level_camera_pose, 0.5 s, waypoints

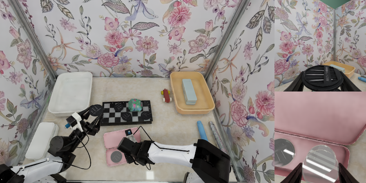R -8 852 305, -18 89 43, 91 -1 40, 63. L -174 608 390, 59 -41 70, 76 -1 -64, 60. Camera 898, 1 77 64, 100 -1 0
R498713326482589543591499540063 L457652347559459570576499436060

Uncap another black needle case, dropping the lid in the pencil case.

R498718327482587546592499538048 L455655349557463573579499438053
